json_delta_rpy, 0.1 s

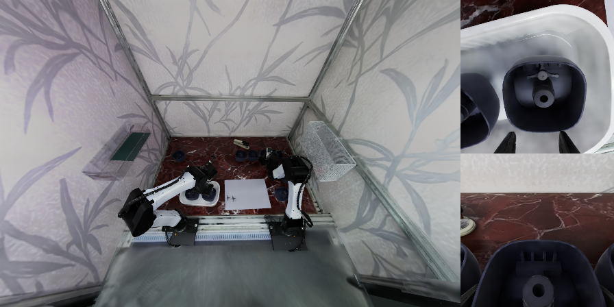R 519 -254 42, 95 5 -31, 6 -100 0, 91. L 169 175 100, 8 -2 -100, -26 -97 0, 38. Camera -140 32 867, 63 0 -78, 3 -100 2

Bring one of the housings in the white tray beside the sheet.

{"right": {"position": {"x": -6.2, "y": -0.6, "z": 2.5}, "grip": 0.96}, "left": {"position": {"x": 4.1, "y": -3.7, "z": -6.3}, "rotation": {"roll": -0.1, "pitch": -0.4, "yaw": 0.0}}}
